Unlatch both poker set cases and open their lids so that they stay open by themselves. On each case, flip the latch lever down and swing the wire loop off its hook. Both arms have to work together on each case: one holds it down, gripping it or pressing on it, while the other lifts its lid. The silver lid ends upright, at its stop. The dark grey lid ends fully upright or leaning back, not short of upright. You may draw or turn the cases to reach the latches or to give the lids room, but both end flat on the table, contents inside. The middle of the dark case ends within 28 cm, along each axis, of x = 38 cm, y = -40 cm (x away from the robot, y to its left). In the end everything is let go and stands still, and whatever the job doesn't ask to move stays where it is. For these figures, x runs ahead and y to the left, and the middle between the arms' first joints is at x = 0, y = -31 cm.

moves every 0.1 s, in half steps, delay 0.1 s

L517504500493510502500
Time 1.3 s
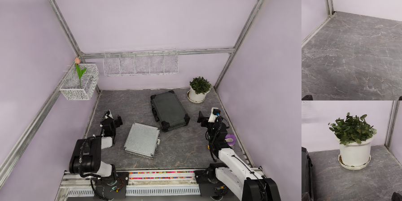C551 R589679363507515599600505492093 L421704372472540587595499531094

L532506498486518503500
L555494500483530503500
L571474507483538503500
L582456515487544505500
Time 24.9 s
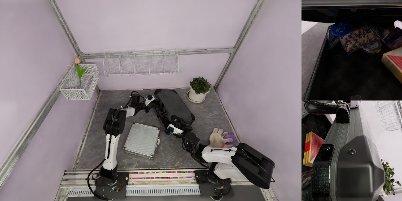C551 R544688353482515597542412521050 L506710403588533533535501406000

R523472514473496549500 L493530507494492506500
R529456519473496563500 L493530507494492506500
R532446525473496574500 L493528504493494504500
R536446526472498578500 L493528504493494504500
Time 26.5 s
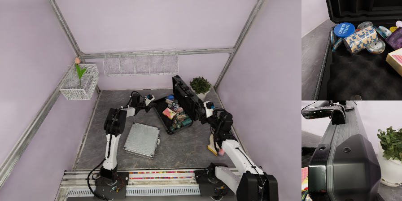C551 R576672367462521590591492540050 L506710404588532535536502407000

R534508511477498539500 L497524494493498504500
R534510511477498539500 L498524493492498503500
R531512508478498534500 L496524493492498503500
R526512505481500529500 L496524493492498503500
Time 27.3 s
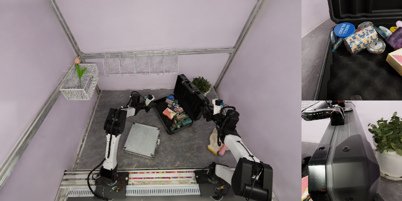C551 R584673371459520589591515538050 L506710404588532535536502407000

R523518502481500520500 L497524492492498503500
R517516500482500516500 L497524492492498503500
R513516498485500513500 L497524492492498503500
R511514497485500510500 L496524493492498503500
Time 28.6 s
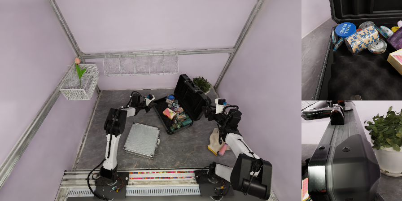C551 R587674372458521589590522537050 L506710405588532536537503407000

R501512496489500506500 L496522490492500503500
R500510497492500506500 L496522490492500503500
R500510497492500506500 L496522490492500503500
R498510496493500504500 L496522490492500503500
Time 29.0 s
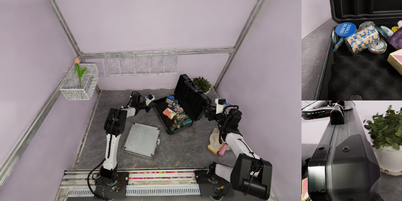C551 R587674372459522588590523537050 L506710405588532536537503407000

R498510496493498504500 L496522490492500503500
R497508497494498503500 L496522490492500503500
R497506497 L496522490492500503500
R496506499 L496522490492500503500
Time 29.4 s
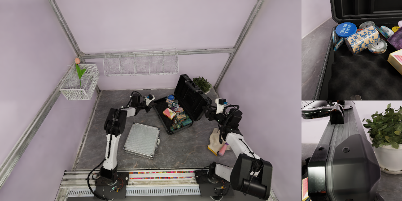C551 R588674372459523588590524536050 L507710405588532536537503407000

R496506499 L496522490492500503500
R496506499 L496522490492500503500
R496506499 L496522490492500503500
R496506499 L496522490490500502500
R496506499 L496522490490500502500
R496506499 L496524490492500503500
R496504499 L496522490492500503500
R496506499 L496522490492500503500
R496506496497498503540 L501510496487500505500
R494508494494496503540 L507498501486498506500
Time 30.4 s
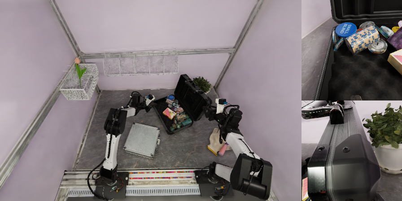C551 R588675371459524588590527535058 L507710405588532536537503407000

R495494482503492497527 L509468503493496507500
R495472470513486490505 L504438507504492507500
R495458465519484485500 L504420510513492507500
R502452452524484481500 L494416480517492508500
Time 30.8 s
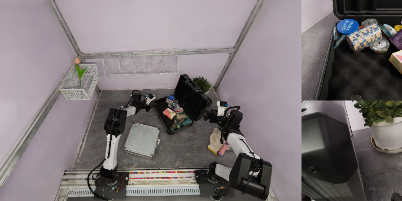C551 R591681368459533585588540527092 L507710405585538536539499408000

R507454443524484478500 L483412451523492508500
R514460436521486475500 L477408428527494509500
R487464444518478467500 L481410424531498508540
R459468450515470461500 L490406429537500505540
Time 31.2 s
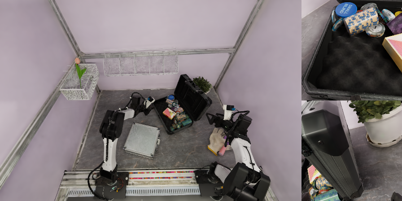C551 R596679358462534586588541523092 L501714395576550541548500412007

R441466457513466457500 L496378441547504500533
R454458476518470461500 L509354479552506492538
R470454494525476465500 L520342517556510485534
R486458506526482470500 L529348536553510482516
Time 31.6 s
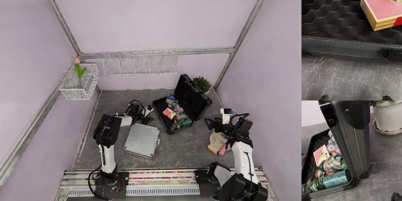C551 R591680350457542580588537528092 L496718381569559542551502414067

R492458512528484471500 L529360533549512481500
R492452514530484471500 L532362530546514481500
R495450517532484472500 L533360529548514479500
R470456502525480465500 L526366502545514482500
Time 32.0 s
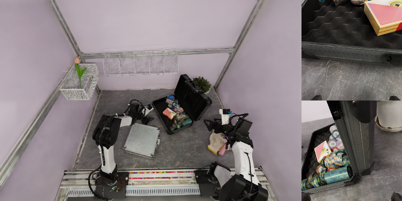C551 R590681350456543579589535530092 L496716383568557545551506414074

R446468484515474461500 L516382474541510486500
R444480477505478466500 L508416463530508492500
R446500470494480466495 L506452473518506495500
R446518467485484466495 L507468496514504494500
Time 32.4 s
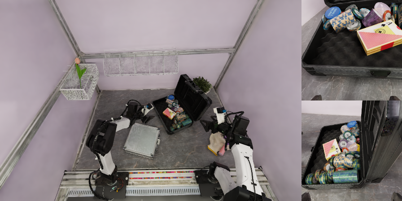C551 R581675348452545575588520544091 L497703379572549550548516414074

R458518474487486471492 L504472504513502495500
R457516473487488471492 L504472504513502495500
R456516474488488469492 L503470506511502494500
R451514476489486473492 L503470506511502494500
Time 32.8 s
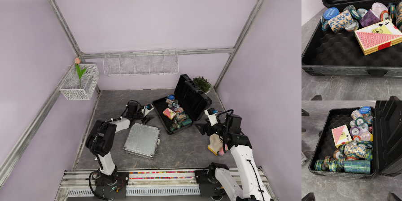C551 R571677342451557566584513552081 L498703378572548549548517414074

R450514474488486472492 L504472504511502494500
R451512476487488471492 L503476503510502496500
R457508481491490475492 L501484501506502497500
R456512483488492475492 L503492500
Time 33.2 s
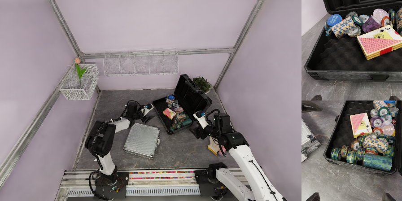C551 R561678337450566556578507562071 L498701379573545551548520415074

R453518483487492473492
R449514481488490475492
R446514481490488476492
R446516481488488475492
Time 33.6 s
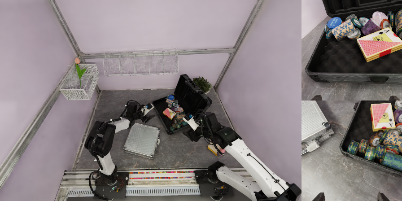C551 R550681331454578542570503571058 L498700379574544551548520414074

R450510483490488479492
R444510483488488478492
R443514479488486475492
R444514480488486478492
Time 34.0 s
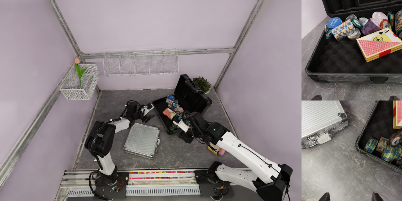C551 R540683327460587530562501578046 L498699379574544551547520414074

R443518479488486478492
R443520479487484476492
R444518480490484479492
R449520484491486480492
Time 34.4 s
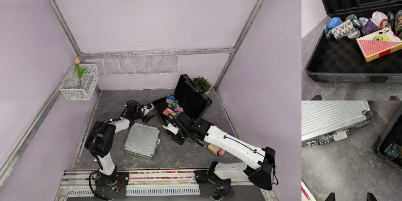C551 R529685322468593519553501585035 L498700379574544551547520414074

R459520488491488483492
R460518490493488485492
R466518492494490486492
R477514495496492490492
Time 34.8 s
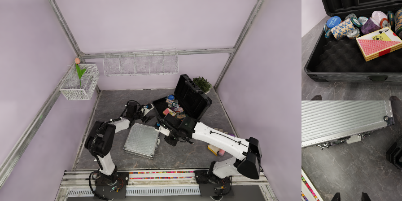C551 R521688320475596511547502588023 L498700379574544551547520414074

R483514498497494492492
R486514500498494493492
R483516500498494493494
R483518500498494493495
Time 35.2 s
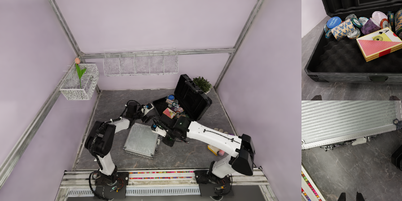C551 R518689319478597508544502590012 L498700379574544551547520414074

R483516500498494493495
R483516500498492493495
R487512502497494494500
R493510502498496496500
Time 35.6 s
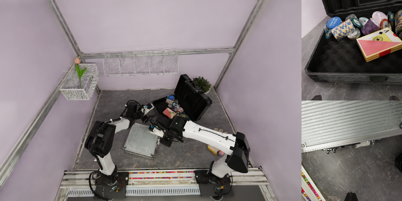C551 R516691319481598506543503590000 L498700379574544551547520414074

R496508502
R499506501
R497506503
R497506503
R497506503
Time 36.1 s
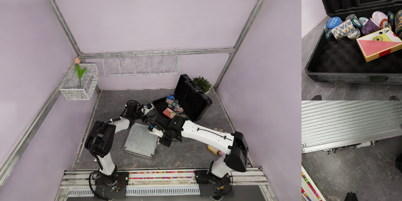C551 R516691319482598506543503590000 L498700379574544551547520414074

R499504501
hold
hold
hold
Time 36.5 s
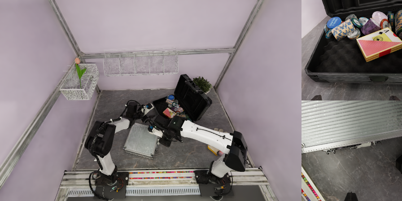C551 R516692319483598505542503591000 L498700379574544551547520414074

R502508504498492493500
R506514506497484486500
R504524510494480478500
R507528513492478470500
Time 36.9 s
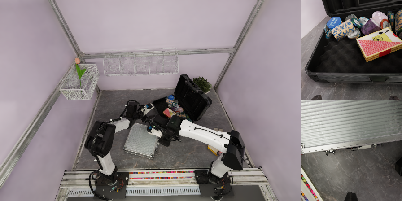C551 R514693320485599504537502593000 L498700379574544551547520414074

R499528516492478470500
R492526517494478475500
R495530511495484482500
R500532506495492487500
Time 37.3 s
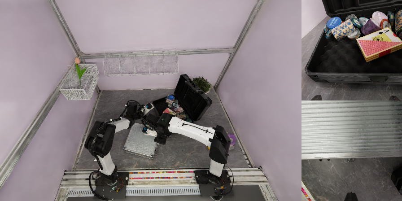C551 R511698323496600500527501596000 L498700379574544551547520414074

R504532498496496490500
R501528499497498492500
R500524500498498493500
R499522499
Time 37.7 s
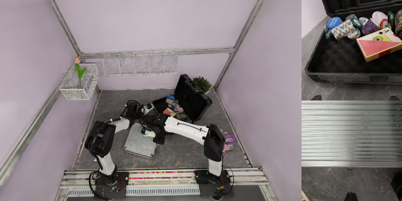C551 R510702324500600499524501597000 L498700379574544551547520414074

R499520499
R500522500
R501524499
R504526498497502494500
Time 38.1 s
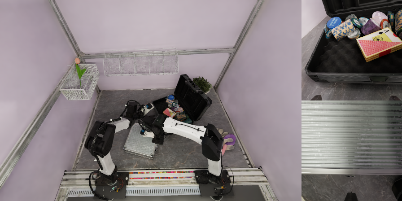C551 R509703324500600499523501597000 L498700379574544551547520414074

R508524494496502493500
R511520494496502493500
R511514494497502494500
R511512494497502494500
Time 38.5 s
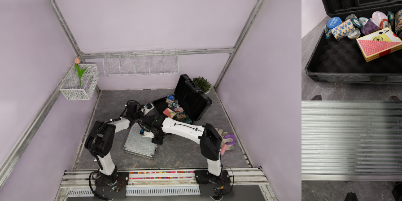C551 R508705324500600499523501597000 L498700379574544551547520414074

R513512493497502494500
R511512494497502494500
R511510494
R506506497
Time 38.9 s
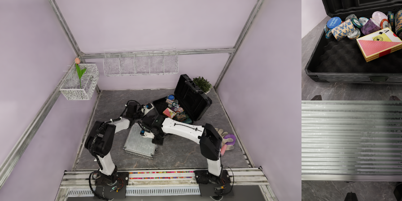C551 R509706324502600498523501597000 L498700379574544551547520414074

R504502498
hold
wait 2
R494514500 L484504482486496506500
R487528502 L467508465471494513500
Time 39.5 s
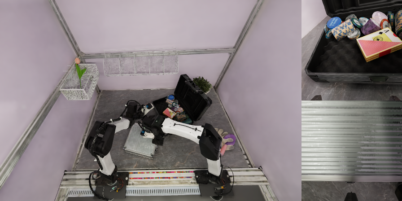C551 R509707324502600498524501597000 L498700379574545551547520414074

R485528505 L449490452466492518500
R483522506 L438462446468490519500
R485510507503500506500 L437458453474488519500
R485512507503500506500 L437460451474488522500
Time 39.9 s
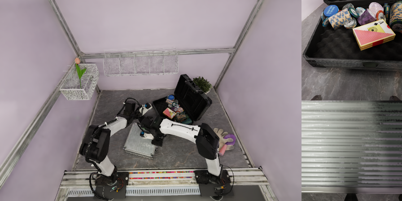C551 R509710323505600497524502597000 L493696374569555547549513414074

R485516507503500506500 L435470446472490523500
R486518506 L431468442471488525500
R486520506 L444478452478490520500
R487522505 L447472449481490520500
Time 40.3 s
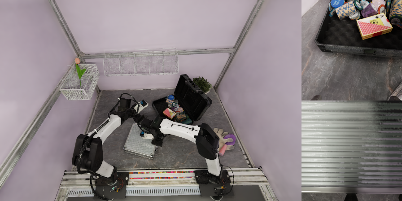C551 R509710323505600497524502597000 L484687369561564546553510416074

R490524504 L442472445481492523500
R492526503 L434460442484490526500
R490526504 L444464452488492521500
R492526503 L446468443491492521500
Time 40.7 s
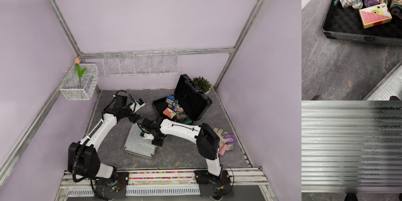C551 R509710323505600498524501597000 L478681365554571545555511417074

R487522507502498507500 L445472439489490523500
R489512506502498507500 L436464434491488524500
R490502504502498507500 L449468449495490520500
R496502504502500507500 L449470443498490520500
